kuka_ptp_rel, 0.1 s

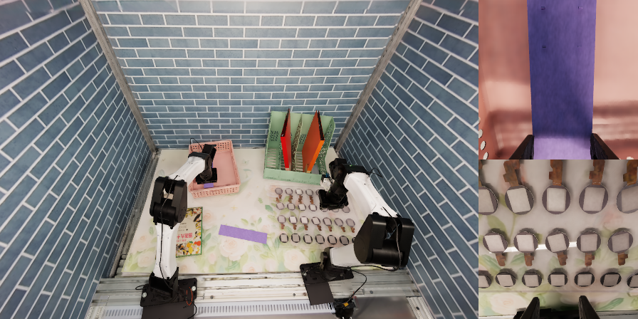R joints -13 79 63 -74 0 -5, 215 -354 133, -1 1 -100, -16 -99 -1, 33. L joints -20 126 102 -53 -4 -20, 455 153 65, 24 -1 -97, 0 -100 1, 47. Camera -139 68 891, 66 -8 -75, -11 -99 1

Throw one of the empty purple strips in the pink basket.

R: GRIP(31.9)
L: PTP_REL {A1 -0.02, A2 -0.24, A3 -0.33, A4 0.31, A5 0.01, A6 -0.05}
L: GRIP(65.7)
